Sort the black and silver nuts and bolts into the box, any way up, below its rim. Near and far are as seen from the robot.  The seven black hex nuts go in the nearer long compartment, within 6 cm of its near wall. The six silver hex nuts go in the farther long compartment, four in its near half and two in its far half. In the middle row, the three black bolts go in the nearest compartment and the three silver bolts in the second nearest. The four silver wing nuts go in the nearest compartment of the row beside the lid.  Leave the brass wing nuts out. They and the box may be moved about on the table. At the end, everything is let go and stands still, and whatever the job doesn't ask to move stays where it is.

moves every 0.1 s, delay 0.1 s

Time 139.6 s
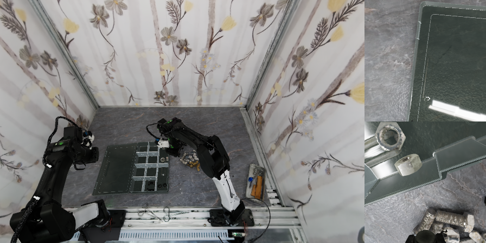C551 R491706354506600495535502593015 L392685342495595532599500516020

R469472467504496504490
R469473467504496504490
R469475467504497504490
R469477467503497504490
R470479467503497504490
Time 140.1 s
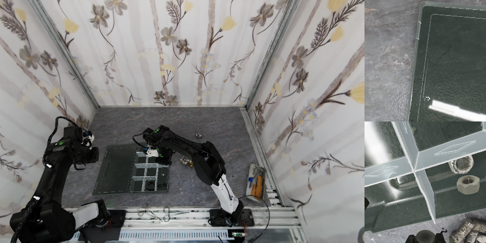C551 R479702341505600497528501596015 L392685342495595532599500516020

R470481467502497504490
R470486467502497503490
R470491466501497503490
R470497466
R471503466500498501490
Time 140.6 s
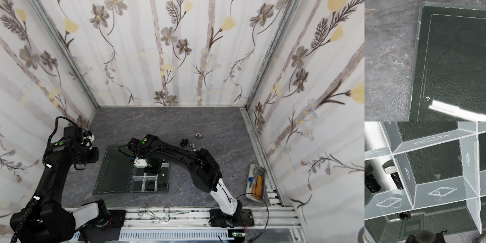C551 R467699328502600500521500598016 L392685342495595532599500516020

R474506471
R477506475
R483506483
R486506489
R489508495
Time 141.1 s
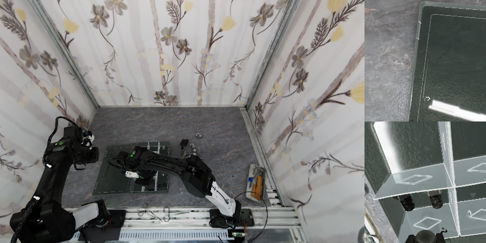C551 R460703319504600499519500598016 L392685342495595532599500516020

R492510497
R495515497
R497517497
R495511498
R494509498
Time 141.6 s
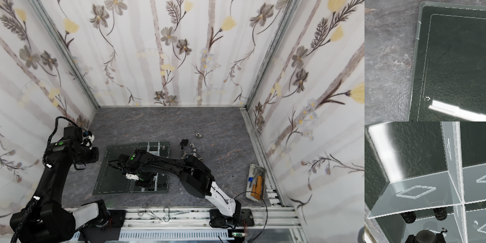C551 R460708319504600499521500598016 L392685342495595532599500516020

R495509498
R497511497
R497510497
R496508497
R496508497
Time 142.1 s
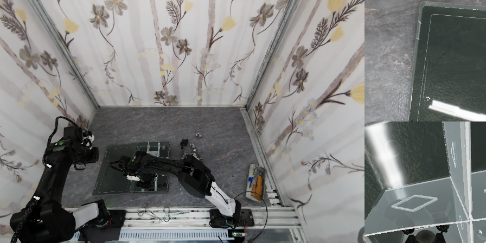C551 R460712319503600500521500598016 L392685342495595532599500516020

R497507497
R496504497
R496502498
R496501497
R497500497
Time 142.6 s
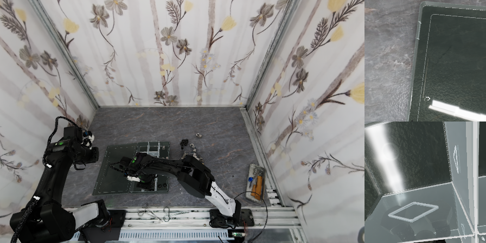C551 R460713319502600500521500598016 L392685342495595532599500516020

R498500497
R498501497
R498501497
R498499497
R498499498
